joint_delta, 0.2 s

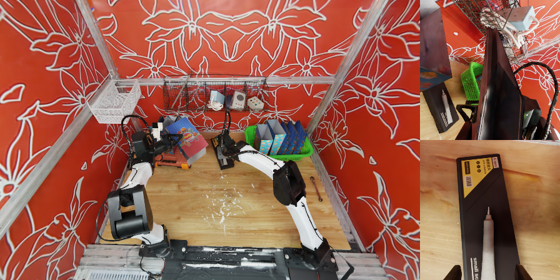R joints 42 134 116 -36 19 24, 472 48 103, 63 12 -77, 18 -98 0, 50. L joints 16 84 53 18 62 -49, 408 270 276, 69 -72 -9, -30 -40 87, 30. Camera -151 72 881, 67 6 -74, 7 -100 -2

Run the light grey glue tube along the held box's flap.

R497519506516497498501 L500500499500500502496
